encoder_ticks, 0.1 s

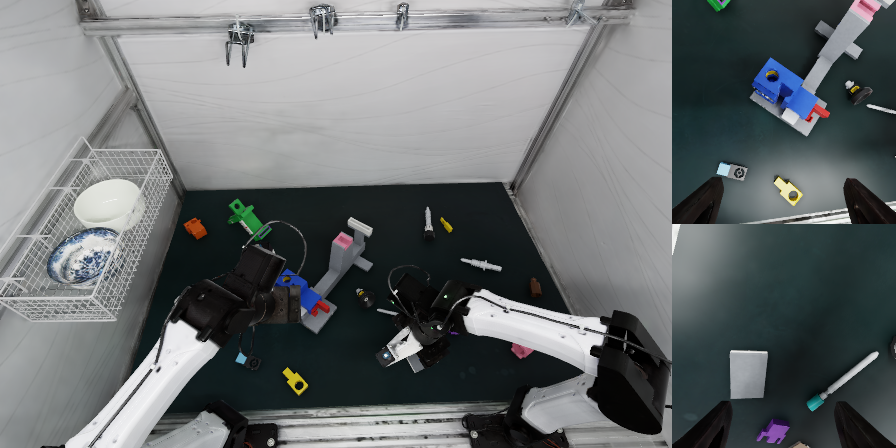R joints 50 82 55 -53 2 -69, 177 -104 79, 13 10 -99, 86 48 16, 74. L joints -34 58 65 -66 -9 -27, 216 198 222, 51 -14 -85, -8 -99 11, 89. Camera -129 82 875, 64 -2 -77, -4 -100 -1
2614,2981,2672,1445,2071,1260,74,1666,2708,2787,1297,1943,1737,89

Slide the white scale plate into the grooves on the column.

2598,3016,2649,1397,2039,1331,75,1666,2708,2787,1297,1943,1737,89
